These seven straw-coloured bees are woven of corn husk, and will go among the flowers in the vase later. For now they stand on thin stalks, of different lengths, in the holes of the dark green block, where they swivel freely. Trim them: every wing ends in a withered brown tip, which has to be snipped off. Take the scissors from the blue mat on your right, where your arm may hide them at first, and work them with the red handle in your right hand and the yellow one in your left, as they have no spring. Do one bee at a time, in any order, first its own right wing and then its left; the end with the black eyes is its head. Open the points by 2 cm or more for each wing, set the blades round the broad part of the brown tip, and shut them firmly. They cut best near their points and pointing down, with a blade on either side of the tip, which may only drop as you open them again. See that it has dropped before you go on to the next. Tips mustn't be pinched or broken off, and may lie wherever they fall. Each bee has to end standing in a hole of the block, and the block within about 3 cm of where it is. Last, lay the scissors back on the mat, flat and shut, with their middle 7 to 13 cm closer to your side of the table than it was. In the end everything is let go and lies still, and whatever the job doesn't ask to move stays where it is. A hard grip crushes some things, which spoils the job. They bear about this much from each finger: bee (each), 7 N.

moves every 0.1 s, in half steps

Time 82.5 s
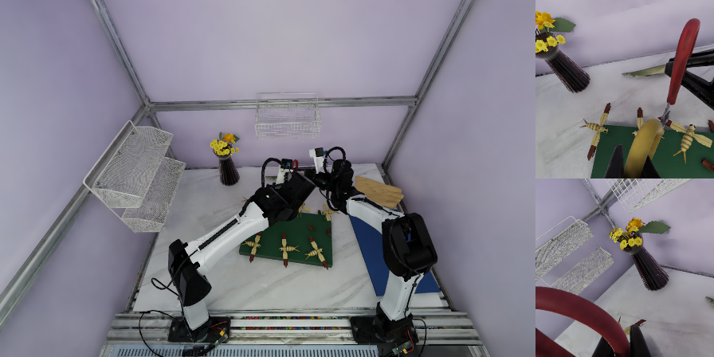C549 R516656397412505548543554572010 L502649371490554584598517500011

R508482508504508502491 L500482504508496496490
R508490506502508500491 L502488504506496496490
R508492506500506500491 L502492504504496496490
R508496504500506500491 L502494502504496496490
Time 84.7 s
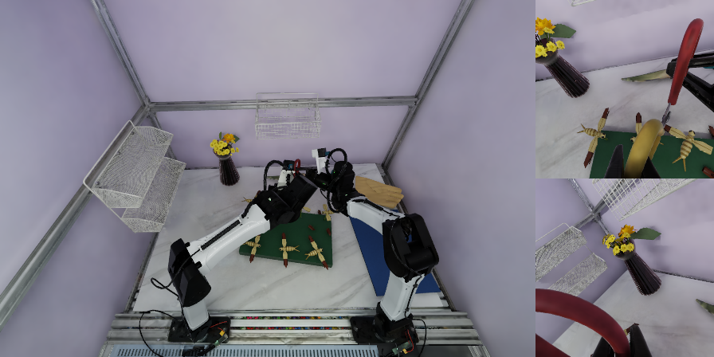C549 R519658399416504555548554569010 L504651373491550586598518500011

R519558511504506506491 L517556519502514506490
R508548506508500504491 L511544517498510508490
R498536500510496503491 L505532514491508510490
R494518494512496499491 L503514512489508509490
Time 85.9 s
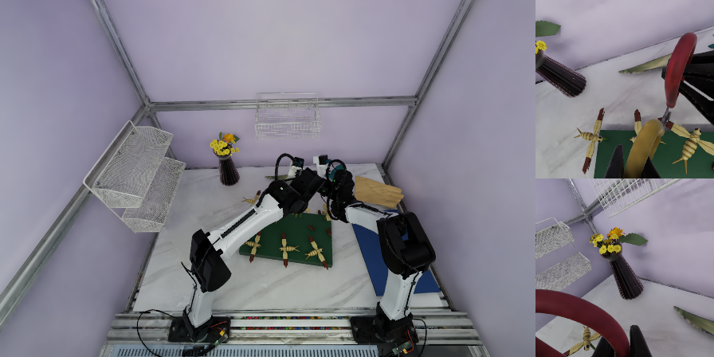C549 R521663400420500560556540573010 L508656378487558580595529494011

R442472433518464497491 L524532505486508497490
R442472433518464497491 L524532505488510497490
R442470433520464499491 L524532505488510495490
R457482449514472501491 L514528501492508496490
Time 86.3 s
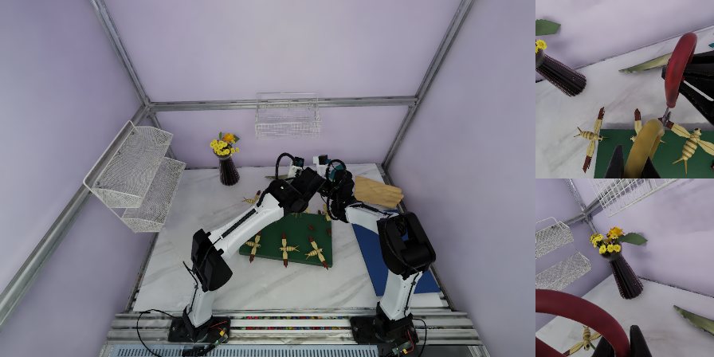C549 R521663400420501561556540572010 L508656378487559580595529494011

R470492464506478500491 L506522496496508496490
R485502481500484502491 L496514492500506494490
R496504496494490506491 L489502487504504494490
R500504502481488517491 L485500481515504489490
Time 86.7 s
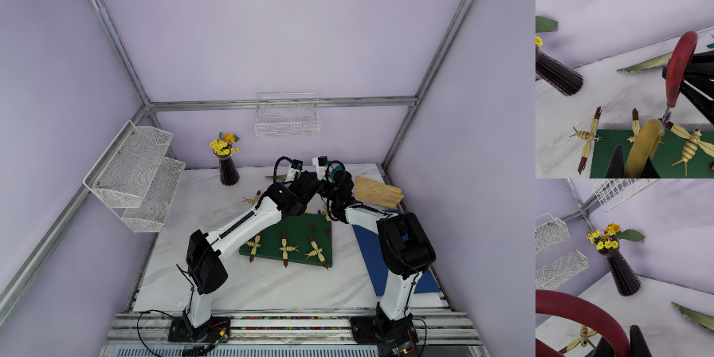C549 R521665399421503561557540572010 L508659378489557581596526495011

R504504506473488524491 L481500477523506483490
R500478502475488525491 L483474479521506485490
R498450500483488519491 L491446489512506493490
R509424476491498514491 L499418480504514498490
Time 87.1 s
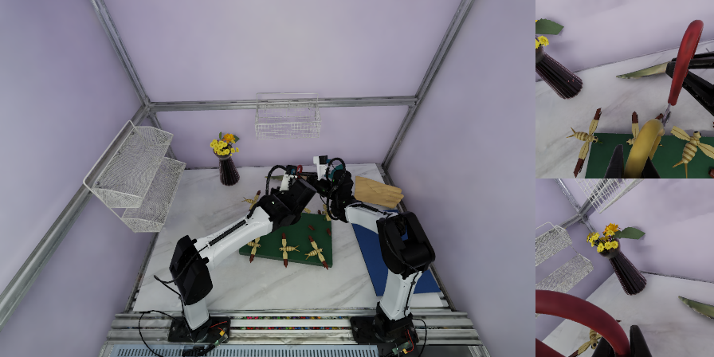C549 R521664400421503561554551567010 L505658375493551586598521496011

R521410451491508512491 L504402464498526498490
R532434426489514509491 L511424443496530498490
R539468416489514509491 L516456431494530500490
R535500414488512507491 L516488429490528499490
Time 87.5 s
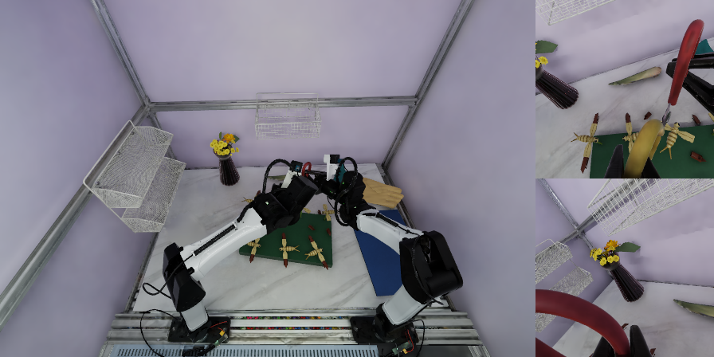C549 R528653390430503571561552559010 L509647368504550586596520483011

R533518418488510507491 L516508433490526499490
R531520418488510507491 L516510433490524499490
R531514418490510507491 L514504431492524500490
R531510418492510508491 L516502433492524500490
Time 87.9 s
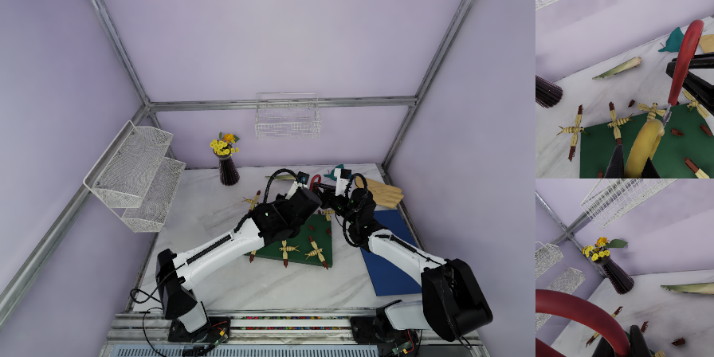C549 R535656377439506579568554549010 L514649357515554583594519471011

R529512418492510508491 L514504433492524500490
R527512421492508508491 L514504437492522500490
R526512423491508510491 L514504437492522500490
R527512421491508510491 L514504437492522500490
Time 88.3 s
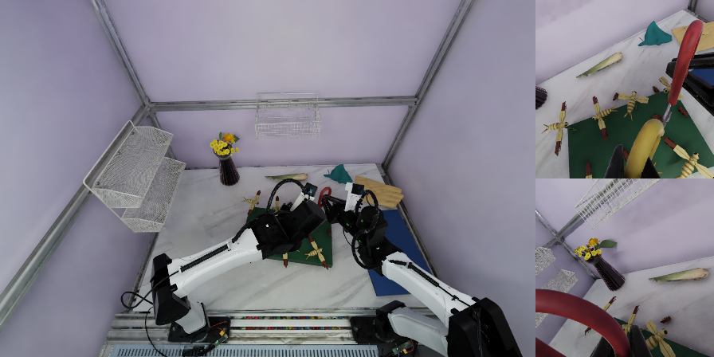C549 R542658365448508585573555540010 L519651347524556579590518460011

R520512431491506510491 L509506444494520500490
R520512429492506508491 L509506444492520500490
R520514427492508508491 L509506442492520500490
R516514439492506508491 L507506450492518502490
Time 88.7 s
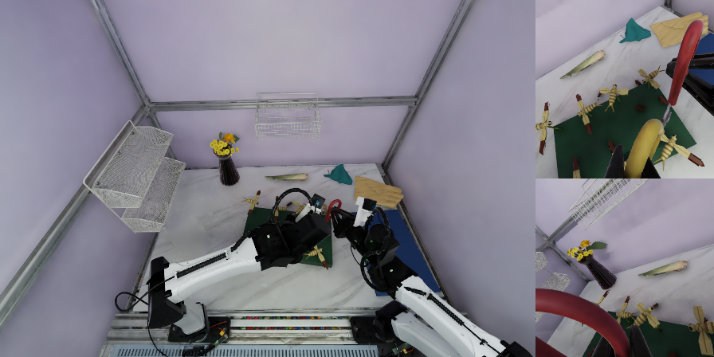C549 R549659353457509590577555531010 L524652338533558575585517450011

R515514441491504510491 L505506452494516502490
R511514449491502510491 L502506458494514502490
R509514448491502510491 L502508458494514502490
R502512460494500508491 L496506468494512502490
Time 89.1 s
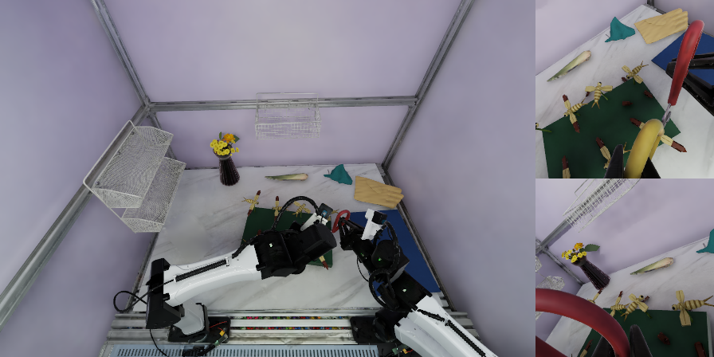C549 R553660344464510593579556525010 L527653332538558572581517444011

R500510468494498508491 L494506474494510502490
R495510474494496508491 L491506477494508502490
R494508474494496508491 L491504479494508502490
R491508477494494508491 L489504481494506502490
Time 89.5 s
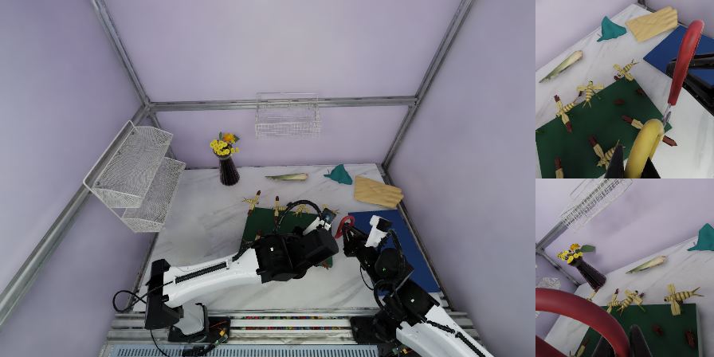C549 R555661340467511594580556521010 L529653329541559569578516440011

R491508481494494508491 L487504483494506502490
R489504483495492510491 L485504487496504502490
R487504483496492508491 L485504487496504502490
R487502483498494508491 L485504487496504502490
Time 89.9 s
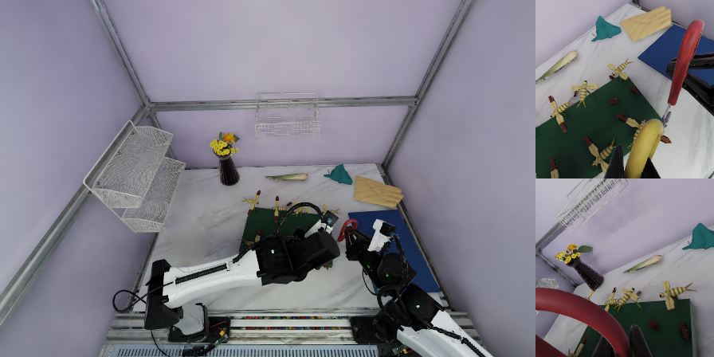C549 R557662337469511595580556519010 L530654327543560568577515438011

R485502487498492508491 L483502489
R484500493497492510491 L482502493
R482500497497490510491 L480500497
R482500497497490510491 L480500497
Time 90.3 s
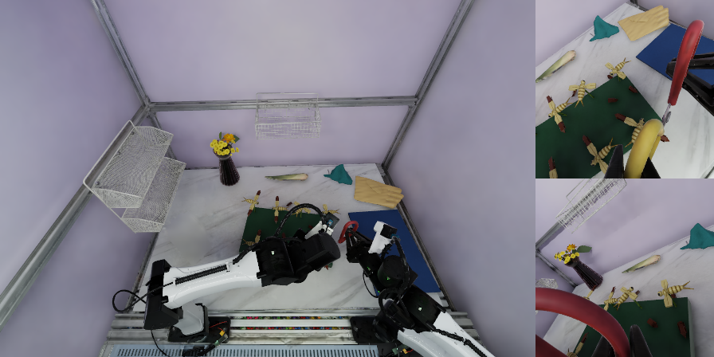C549 R557662336470511595581556519010 L530654326543560567577515437011

R482500497497490510491 L480500497
R482500497497490510491 L480500497
R482498497498490508491 L482500497
R484498497500490504491 L484500499
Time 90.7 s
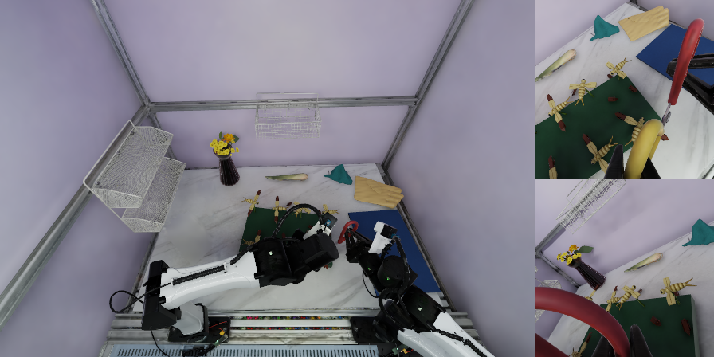C549 R557662336469511594578559519010 L529654325544560567577514438011

R488498499500492502491 L488502499
R490498499500494500491 L492502502
R492500500 L494504502
R494500500 L498504502
